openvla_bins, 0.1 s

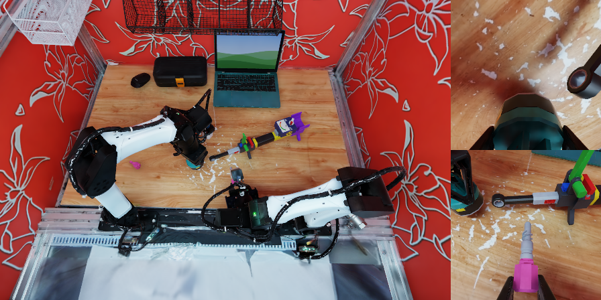R 36 121 815, -22 -46 86, 96 -26 10, 21. L -114 28 888, 10 44 89, 78 52 -34, 62. Camera 869, 1 -46 -89

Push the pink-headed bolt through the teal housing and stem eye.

124 136 130 129 126 122 43 131 129 130 127 126 129 133
